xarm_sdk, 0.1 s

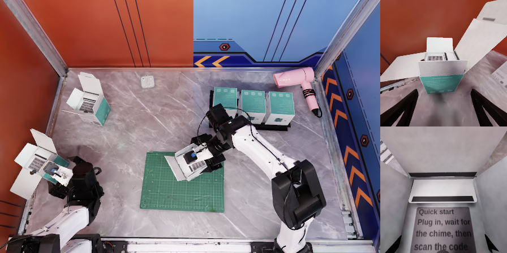R 292 -27 95, -19 58 -79, 87 48 14, 81. L 253 446 90, 48 82 -31, 87 -49 6, 93. Camera 6 -14 950, 44 1 -90, 1 -100 -1
right.set_servo_cartesian([291.6, -26.9, 94.6, 170.3, -36.6, 124.5])
right.set_gripper_position(735)
left.set_servo_cartesian([253.0, 446.1, 90.3, 169.4, -71.9, 70.8])
left.set_gripper_position(845)

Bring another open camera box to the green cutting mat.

right.set_servo_cartesian([263.1, -14.7, 101.7, 172.4, -44.6, 125.5])
right.set_gripper_position(685)
left.set_servo_cartesian([253.2, 446.0, 90.6, 169.1, -71.9, 71.2])
left.set_gripper_position(850)
